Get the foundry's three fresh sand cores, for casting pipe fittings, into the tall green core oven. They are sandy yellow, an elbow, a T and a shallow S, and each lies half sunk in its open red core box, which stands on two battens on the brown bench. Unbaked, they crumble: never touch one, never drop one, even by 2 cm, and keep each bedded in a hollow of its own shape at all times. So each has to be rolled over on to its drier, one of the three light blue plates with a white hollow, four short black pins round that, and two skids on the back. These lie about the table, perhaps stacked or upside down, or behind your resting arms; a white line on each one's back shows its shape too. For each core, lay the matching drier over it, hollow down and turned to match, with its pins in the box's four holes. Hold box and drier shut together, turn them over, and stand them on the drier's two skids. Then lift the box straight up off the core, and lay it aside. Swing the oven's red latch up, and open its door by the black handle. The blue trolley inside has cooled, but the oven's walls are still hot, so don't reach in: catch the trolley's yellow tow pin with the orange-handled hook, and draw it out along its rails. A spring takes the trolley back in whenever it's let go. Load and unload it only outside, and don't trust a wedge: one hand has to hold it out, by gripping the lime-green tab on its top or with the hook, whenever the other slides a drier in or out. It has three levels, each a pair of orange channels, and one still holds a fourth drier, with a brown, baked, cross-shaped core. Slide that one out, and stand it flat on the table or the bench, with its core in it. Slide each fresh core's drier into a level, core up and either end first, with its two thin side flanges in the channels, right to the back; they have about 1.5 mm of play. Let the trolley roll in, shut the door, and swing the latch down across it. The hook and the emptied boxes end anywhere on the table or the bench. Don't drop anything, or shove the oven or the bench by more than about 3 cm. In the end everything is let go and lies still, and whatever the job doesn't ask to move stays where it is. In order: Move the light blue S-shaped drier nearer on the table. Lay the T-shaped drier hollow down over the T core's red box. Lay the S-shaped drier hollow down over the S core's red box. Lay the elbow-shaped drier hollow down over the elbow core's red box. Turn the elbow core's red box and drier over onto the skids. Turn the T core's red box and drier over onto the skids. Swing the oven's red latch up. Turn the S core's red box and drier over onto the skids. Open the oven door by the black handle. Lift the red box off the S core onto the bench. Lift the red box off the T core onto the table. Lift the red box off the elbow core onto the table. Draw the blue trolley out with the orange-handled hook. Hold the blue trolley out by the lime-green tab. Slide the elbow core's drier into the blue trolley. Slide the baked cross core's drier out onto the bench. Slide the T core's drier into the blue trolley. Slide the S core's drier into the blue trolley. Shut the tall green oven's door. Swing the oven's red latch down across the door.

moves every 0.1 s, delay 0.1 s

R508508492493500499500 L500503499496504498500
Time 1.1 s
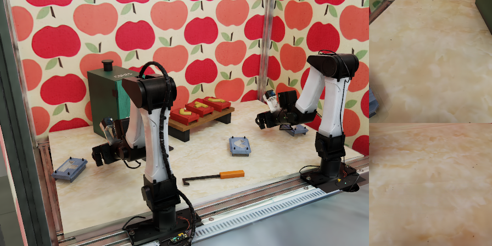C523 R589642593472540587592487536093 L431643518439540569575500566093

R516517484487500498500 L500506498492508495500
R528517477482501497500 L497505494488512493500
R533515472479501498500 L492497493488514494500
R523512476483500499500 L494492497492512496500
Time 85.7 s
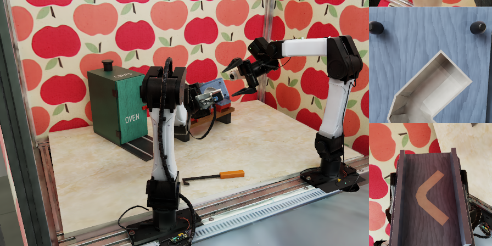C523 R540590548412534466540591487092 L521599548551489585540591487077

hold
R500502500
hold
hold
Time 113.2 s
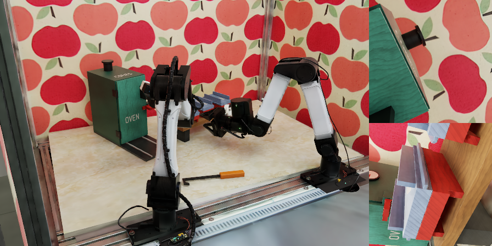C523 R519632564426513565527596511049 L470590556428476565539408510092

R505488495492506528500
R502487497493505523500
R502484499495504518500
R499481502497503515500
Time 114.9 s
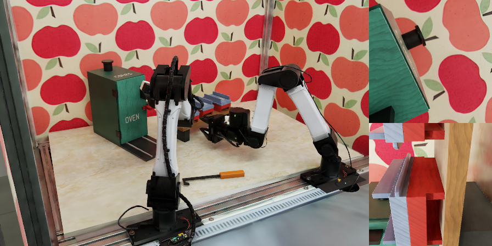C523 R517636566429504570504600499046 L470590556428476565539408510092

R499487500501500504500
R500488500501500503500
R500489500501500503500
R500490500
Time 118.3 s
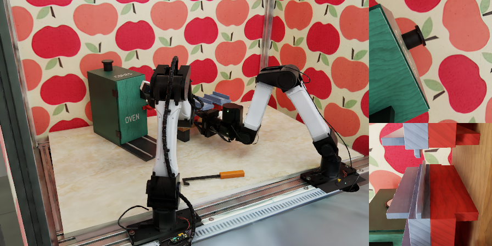C523 R512631571431500573500600501046 L470590556428476565539408510092

R493500503
R492501503
R492502504
R494503503
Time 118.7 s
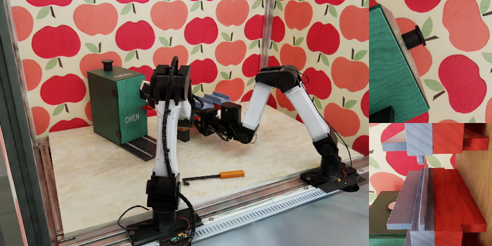C523 R510631573431499573500600501046 L470590556428476565539408510092

R494502503
R493501503
R493500503
R495501501
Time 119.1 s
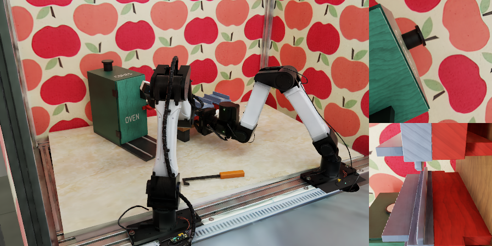C523 R509631575432499573500600501046 L470590556428476565539408510092

R497502499
R498503498
R498502498
R498502498
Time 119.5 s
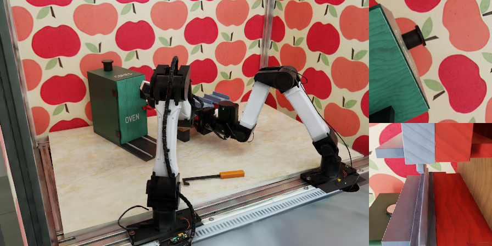C523 R508630575431499573500600501046 L470590556428476565539408510092

R498502498
R498501499
hold
hold
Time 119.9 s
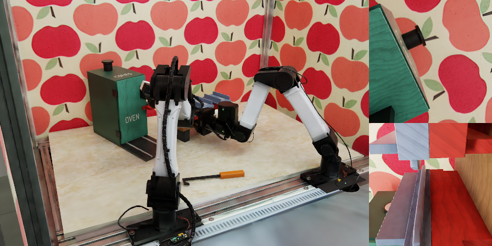C523 R508631575430500572501600501046 L470590556428476565539408510092

hold
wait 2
R500498500500500502469
R500497500501500503469
R501497500501500503484
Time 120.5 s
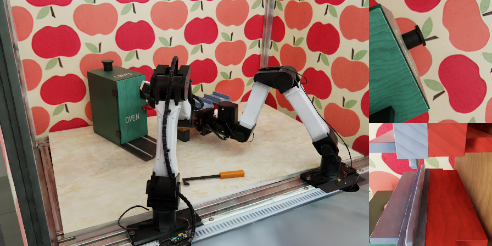C523 R508631575430500572501600500031 L470590556428476565539408510092

R501495500501500503485
R500496500501500502486
R500496500500500502485
R500488500
R500479500501500503490
R501476500
R501472500
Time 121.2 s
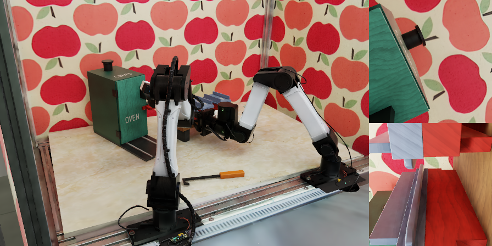C523 R508632575430500572500600500030 L470590556428476565539408510092

R501468499501500502490
R501463499502500502490
R502459499505500501490
R502456499508500501490
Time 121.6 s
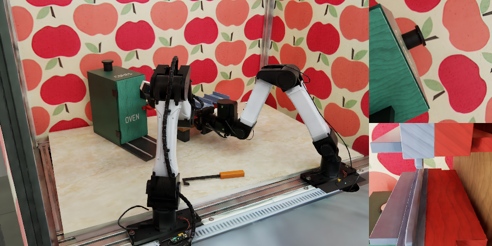C523 R508630575430504572504600498030 L470590556428476565539408510092

R502454499514501498490
R502453499520501494490
R502455499528501486490
R502456500535501480490
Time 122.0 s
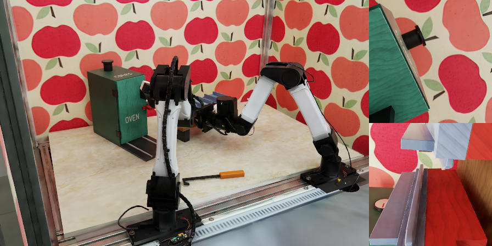C523 R508629575430507571516599506030 L470590556428476565539408510092

R502457500544501471490
R501459500551501464490
R502461500557501457490
R502462500561502453490
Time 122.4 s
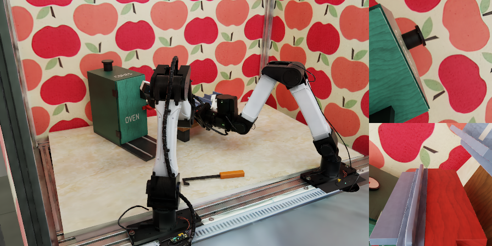C523 R507627574430506571546580539030 L470590556428476565539408510092

R502463501564502450490
R503462501565502449490
R503462501566502449490
R503460501566502449490
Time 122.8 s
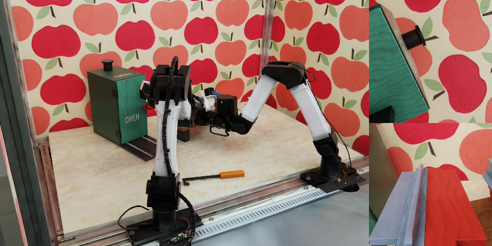C523 R507628574430508571571514569030 L470590556428476565539408510092

R503460501566502450490
R503460501566502450490
R503459501562502455490
R503461501557502459490
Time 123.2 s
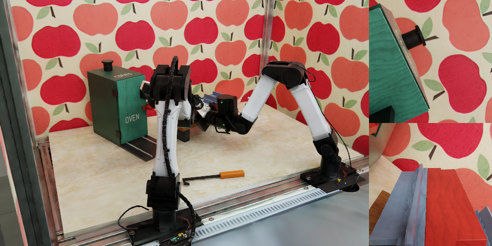C523 R507628574430507571552437558030 L470590556428476565539408510092

R503461502549503466490
R503461502542503473490
R503467502535502480490
R502472502530502486490
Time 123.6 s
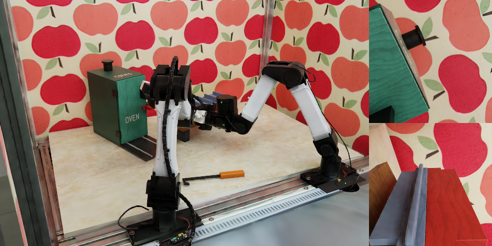C523 R507628574430508571519406528030 L470590556428476565539408510092

R502472502524502492490
R502473502519502497490
R502475502515502502490
R502477502512502505490
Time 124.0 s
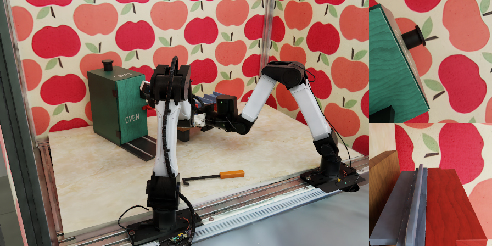C523 R507629574430508571496400507030 L470590556428476565539408510092

R502480502509502508490
R502481502507502509490
R502481502506502510490
R503485502505502509490
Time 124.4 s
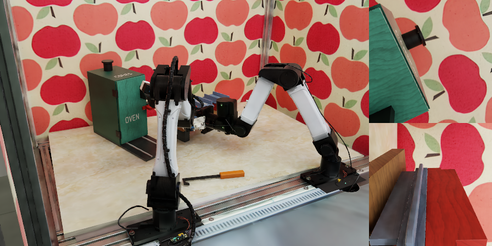C523 R507631574430506571494400503030 L470590556428476565539408510092

R503487502504502509490
R503490501504502508490
R503492501503502507490
R503494501502502505490
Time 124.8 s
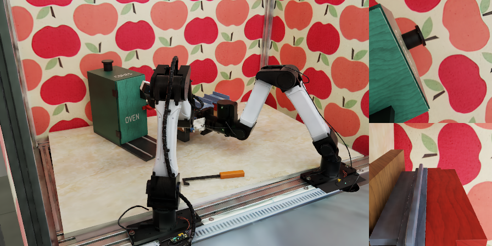C523 R507632574430503571497400501030 L470590556428476565539408510092

R503495501502502504490
R503498501501502503490
R503500502501502503490
R503501502500502502490
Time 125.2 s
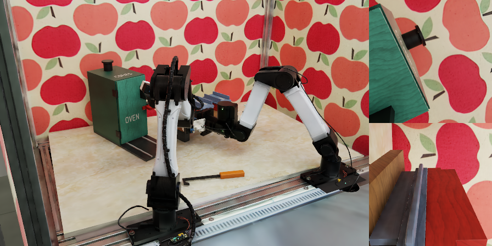C523 R507632574430501571498400500030 L470590556428476565539408510092

R503501502
R503501502
R502501501
R503500502
R503500502
R502500502
R502500501
R502500501
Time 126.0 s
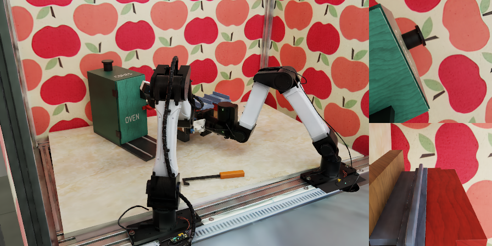C523 R507632574430500571499400500030 L470590556428476565539408510092

R502500502
R502500502
hold
hold
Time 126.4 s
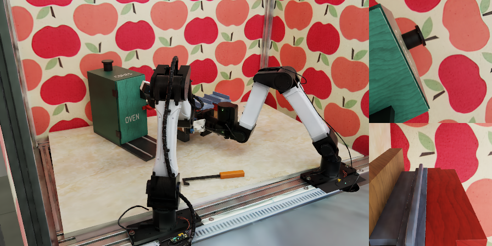C523 R507632574430500572500400500030 L470590556428476565539408510092

hold
hold
hold
R499488498501499503509
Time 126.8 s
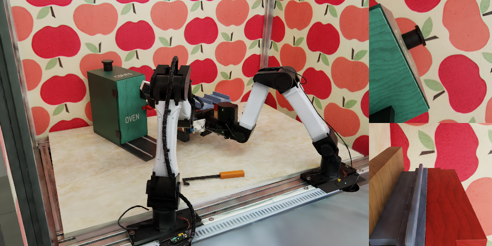C523 R507632574431500572500400500030 L470590556428476565539408510092

R498476497503498505500
R499477496503499505514
R500478495503500504511
R500478492503499505510
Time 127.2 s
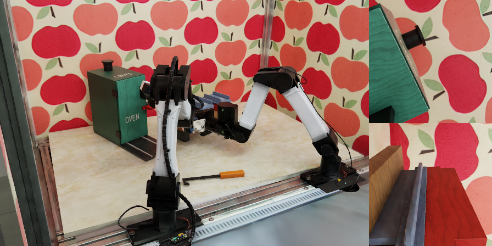C523 R507632574431500573500400500035 L470590556428476565539408510092

R501477491503498505500
R505477485503497505500
R510478479503497505500
R516477474503497506500
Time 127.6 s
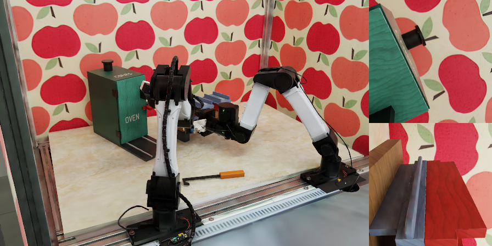C523 R509632575433500574500400500045 L470590556428476565539408510092

R518474472504497507500
R522475476504495506500
R525476482503494506500
R528476499504495505500
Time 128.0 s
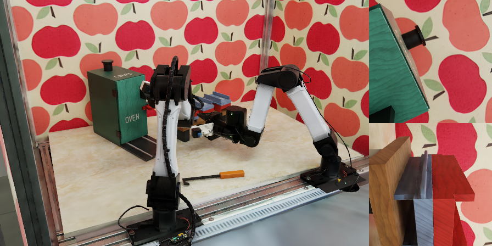C523 R516633567433501574499400500045 L470590556428476565539408510092

R527477512504494505500
R518477513504495505500
R516483514503495503500
R515488512502494502500
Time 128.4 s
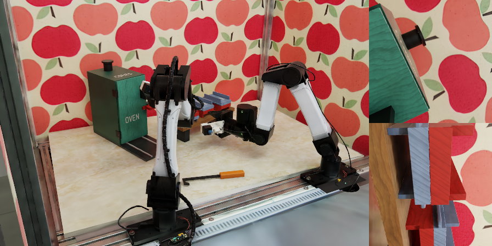C523 R527633573435501576499400500045 L470590556428476565539408510092

R511489507502493502500
R512490510502495501500
R508490508502495502500
R507492507501494501500
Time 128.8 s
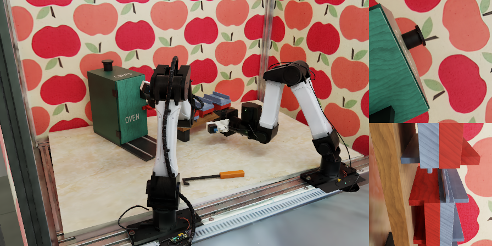C523 R532634579436502577498400502045 L470590556428476565539408510092

R504492502501494501500
R501492502501494501500
R497492501501494501500
R496492502501494501500
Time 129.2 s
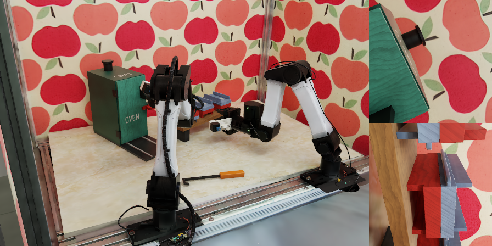C523 R535635582436503577498400502045 L470590556428476565539408510092

R496492504502495501500
R492491503502495501500
R489492502502495501500
R488495502501495500500
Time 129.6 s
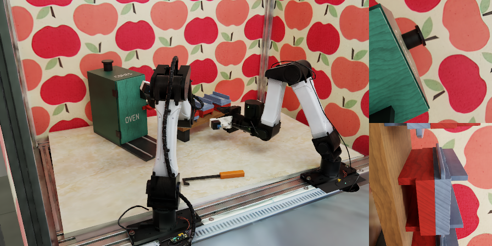C523 R536633585436501577500400501045 L470590556428476565539408510092

R489498502501495499500
R491500500500495498500
R493501497500495498500
R494501496500495498500
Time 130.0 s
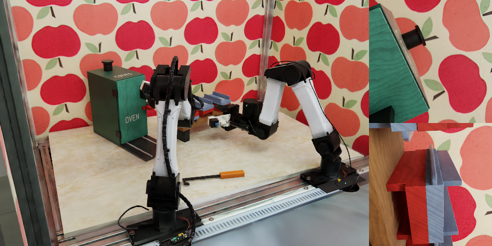C523 R534632587436499577501400500045 L470590556428476565539408510092

R494500496500495499500
R494500496500495499500
R494500495500495499500
R495500496500496499500
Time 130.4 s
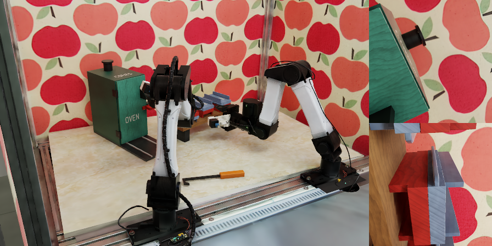C523 R534632587435500576501400500045 L470590556428476565539408510092

R496499498501497499500
R498498499
R499497500
R500498500
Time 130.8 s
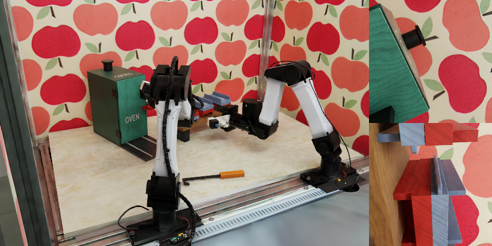C523 R533633586433501574500400501045 L470590556428476565539408510092

R500498500
R500498500
R500498500
hold
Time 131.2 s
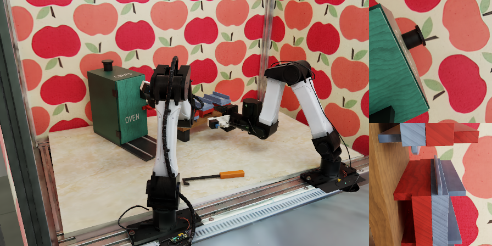C523 R533633586433501574500400500045 L470590556428476565539408510092

R500498500
R500498500
R500498500
R500498500
hold
R501498501
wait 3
R496498503
R493498505500501500500
R492499505
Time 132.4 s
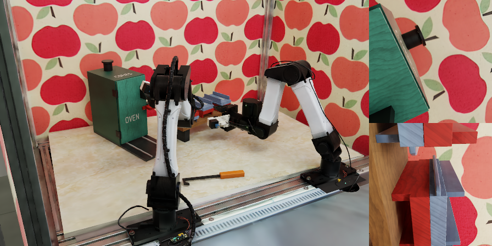C523 R532632586433499574500400499045 L470590556428476565539408510092

R493503505
R495507505498502498500
R496508505498502498500
R496508505498501498500
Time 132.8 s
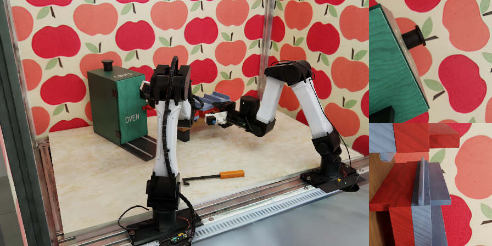C523 R530629588433497575502400498045 L470590556428476565539408510092

R496510505498501498500
R497512505497501498500
R498513503497501497500
R500515502497501497500
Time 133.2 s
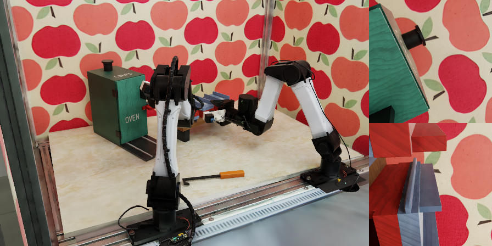C523 R529627590434496575503400497045 L470590556428476565539408510092

R500515501497500497500
R500514501497500497500
R500514501497500498500
R500512500498500498500
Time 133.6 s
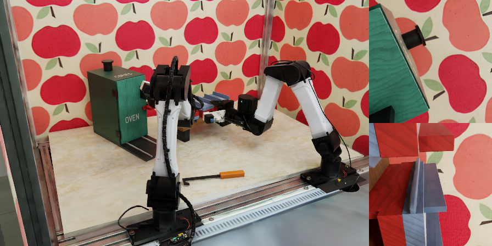C523 R529629590434497575502400498045 L470590556428476565539408510092

R500508500
R500502500
hold
hold
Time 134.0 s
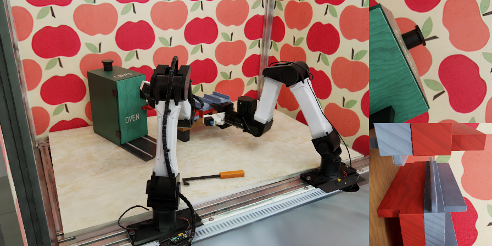C523 R529631590434500575500400499045 L470590556428476565539408510092

R499500502
R497502504
R496503505499500500500
R495503505
R495502504
R495502505
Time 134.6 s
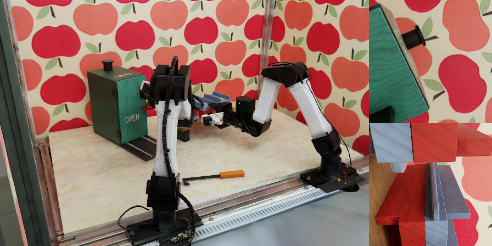C523 R527631592434499575500400499045 L470590556428476565539408510092

R495503505
R495502506
R496502505
R496499506
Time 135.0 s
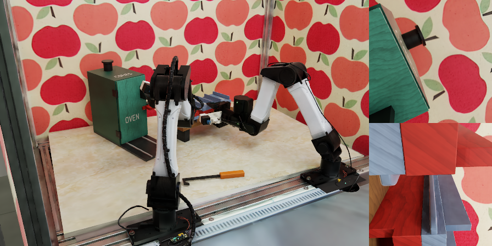C523 R525631593434499575500400499045 L470590556428476565539408510092

R495498507
R497499506
R499500504
R501500503
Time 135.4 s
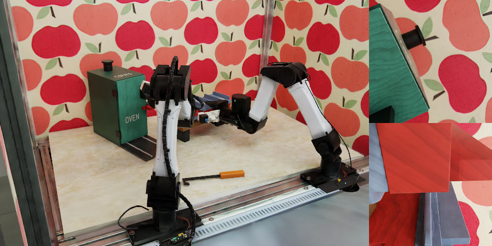C523 R524630595434500575500400500045 L470590556428476565539408510092

R501500502
R501499502
hold
hold
